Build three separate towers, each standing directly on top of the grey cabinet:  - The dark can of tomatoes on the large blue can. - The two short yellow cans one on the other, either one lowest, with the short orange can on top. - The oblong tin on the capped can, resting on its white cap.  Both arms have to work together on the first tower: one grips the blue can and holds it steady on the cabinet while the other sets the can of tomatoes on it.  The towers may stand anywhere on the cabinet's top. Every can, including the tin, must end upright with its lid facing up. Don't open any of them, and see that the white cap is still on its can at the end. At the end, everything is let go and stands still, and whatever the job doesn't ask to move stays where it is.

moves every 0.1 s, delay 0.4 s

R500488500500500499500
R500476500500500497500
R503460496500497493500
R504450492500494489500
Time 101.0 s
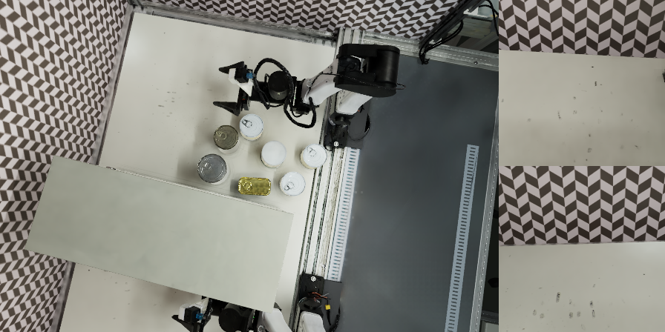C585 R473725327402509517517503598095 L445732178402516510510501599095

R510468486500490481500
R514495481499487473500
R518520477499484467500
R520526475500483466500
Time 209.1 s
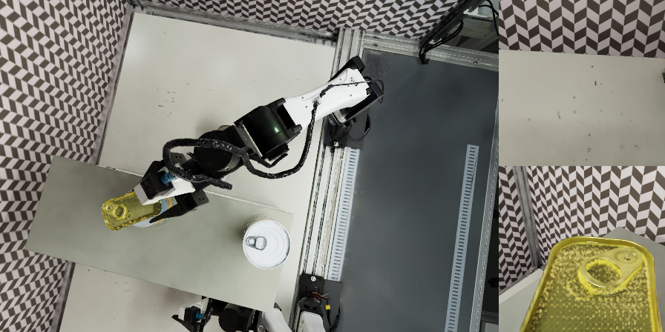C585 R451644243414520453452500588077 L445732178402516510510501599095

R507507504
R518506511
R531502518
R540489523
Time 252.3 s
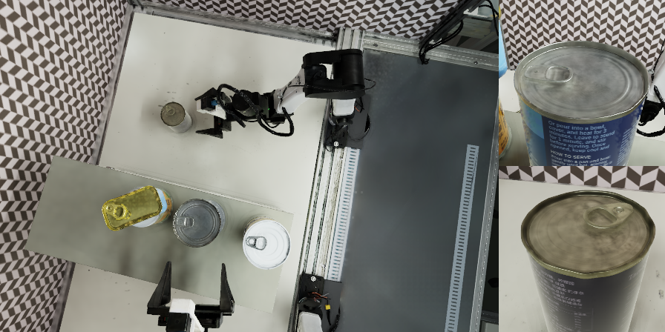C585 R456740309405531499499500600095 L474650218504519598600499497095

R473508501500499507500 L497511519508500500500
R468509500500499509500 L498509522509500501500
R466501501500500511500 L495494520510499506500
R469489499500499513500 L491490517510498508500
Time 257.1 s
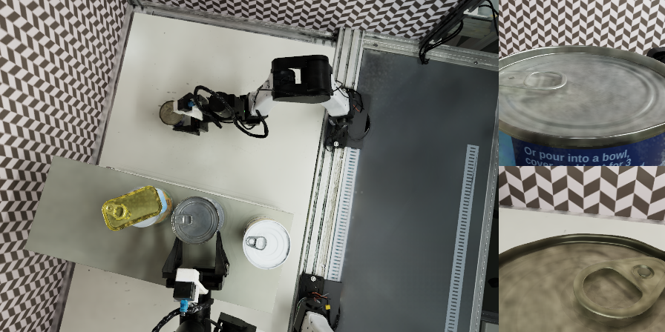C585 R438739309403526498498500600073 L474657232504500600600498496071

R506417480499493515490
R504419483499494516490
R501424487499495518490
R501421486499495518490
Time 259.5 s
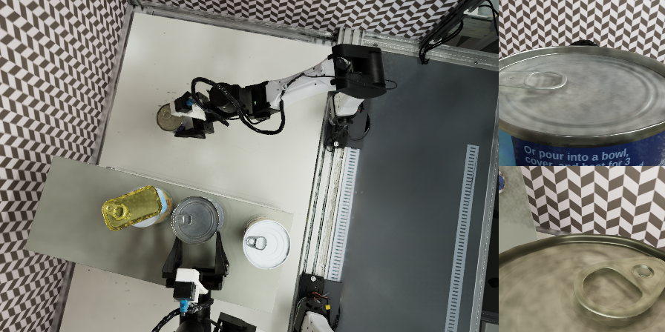C585 R445712298406528483483502599073 L474657232504500600600498496070

R513425483498493514490
R514421482498493514490
R512431485498494512490
R514428483498493513490
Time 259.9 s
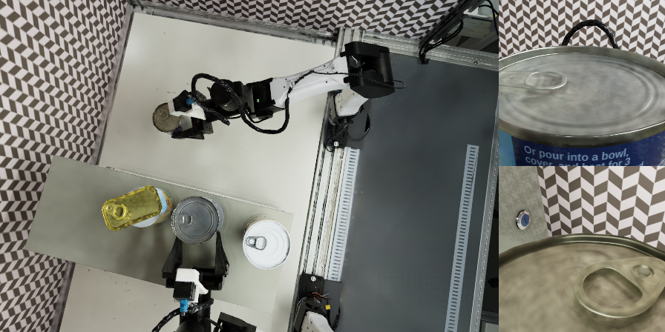C585 R446703294405525479479502598073 L474657232504500600600498496070

R512440488499495512490
R514436486499494511490
R517429483498493511490
R520419480498492512490
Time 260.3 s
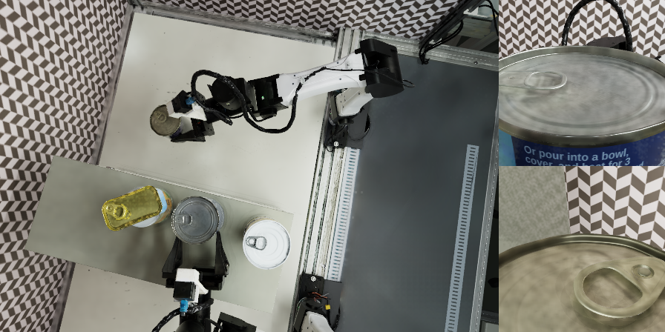C585 R447693291406523474474502597073 L474657232504500600600498496070

R519425484498493514490
R517437490498495514490
R517441490498495512490
R518438486498494510490
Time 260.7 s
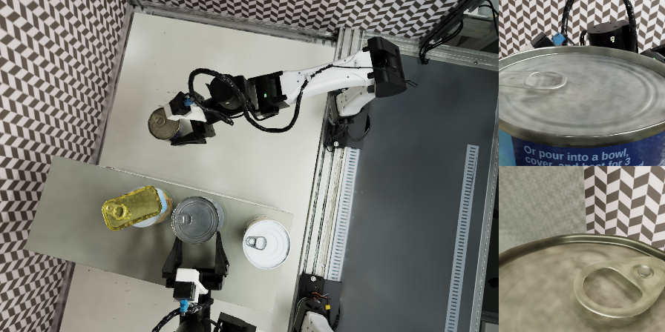C585 R449685286408525469469503595073 L474657232504500600600498496070

R520425481498492511490
R518430484497493513490
R515445490497495512490
R516450491498495509490
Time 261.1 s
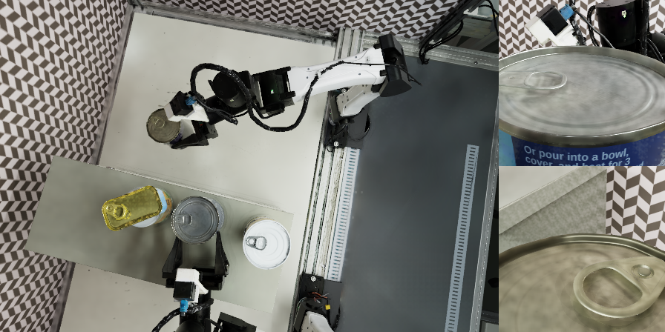C585 R451677283409524465465503594073 L474657232504500600600498496070

R519445487498494508490
R522428482498492510490
R518434484497493512490
R517441483498493510490
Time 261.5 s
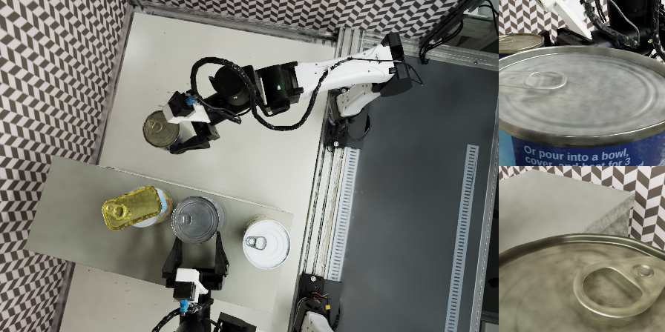C585 R453667279411521460460503592073 L474657232504500600600498496070

R515451483498493506490
R515450480499492504490
R513456485498493506490
R516453485498493506490
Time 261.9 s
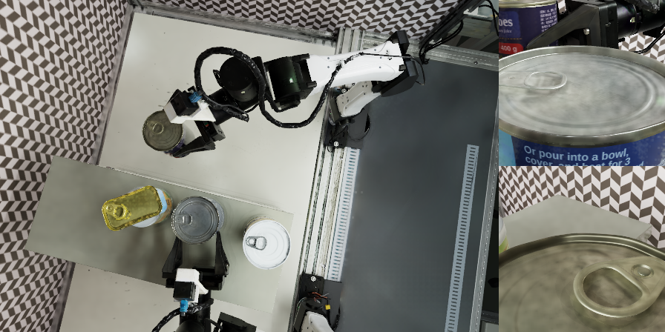C585 R457653275412516455455502589073 L474657232504500600600498496070

R517455486498494506490
R516453484498493505490
R516455485498493506490
R515461488498494506490
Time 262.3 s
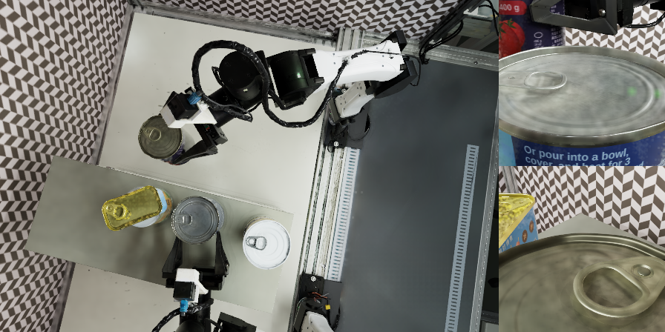C585 R460643270415517450449502586073 L474657232504500600600498496070

R513468491499495505490
R511474492499496504490
R510476492499496504490
R510477493498497505490
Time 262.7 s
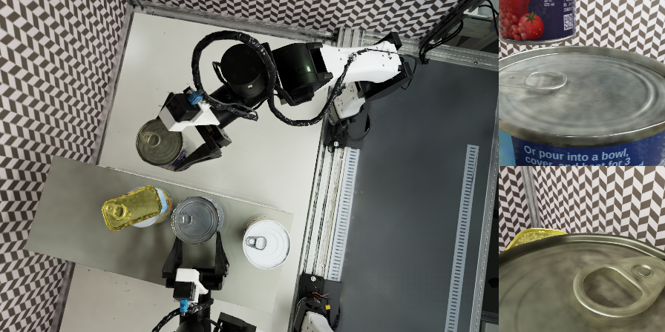C585 R462633266418515445445502584073 L474657232504500600600498496070

R510476494498497505490
R510475494498497506490
R510472494498497507490
R510475495498497507490
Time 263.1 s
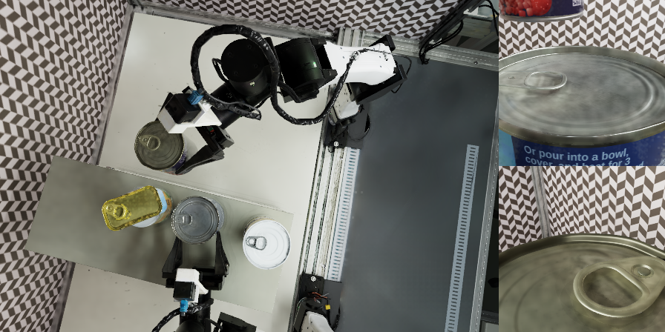C585 R463629264420517443443503582073 L474657232504500600600498496070

R509479496498497506490
R508482498498498506490
R506483498498498506490
R505483498498499507490
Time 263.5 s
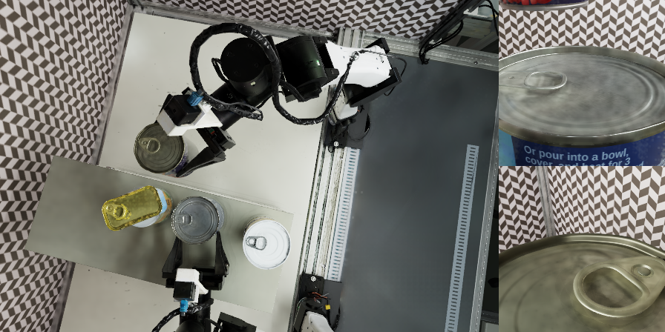C585 R464627263420517442442503581073 L474657232504500600600498496070

R506481498498499507490
R505481498497499507490
R505482499497499507490
R503485500498499506490
